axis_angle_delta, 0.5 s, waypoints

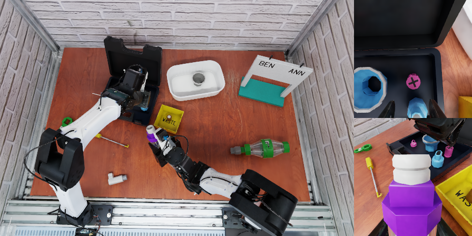R 269 47 88, 64 65 -42, 66 -74 -14, 46. L 466 118 78, 49 -12 -86, -25 -97 0, 41. Camera 67 -30 911, 34 0 -94, 2 -100 1

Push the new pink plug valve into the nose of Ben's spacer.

right position: -0.1 0.3 0.8; rotation: 0.68 -0.72 0.15 2.7; gripper: 0.1
left position: 0.1 0.0 0.1; rotation: -0.54 0.34 0.77 0.1; gripper: 4.1
